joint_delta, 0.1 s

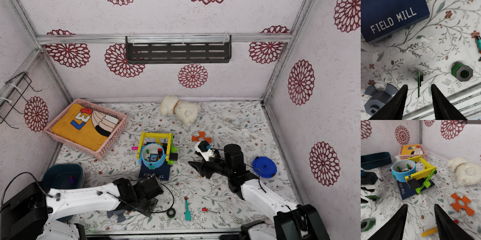R joints 16 69 25 15 -37 -17, 289 -119 155, 53 76 -38, 83 -56 1, 50. L joints -63 85 44 -38 -8 -34, 146 77 48, 23 -12 -96, -48 -88 -1, 45. Camera -136 -55 900, 65 -1 -76, -2 -100 0

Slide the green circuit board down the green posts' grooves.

R500500500500500500501 L507514492518500504501
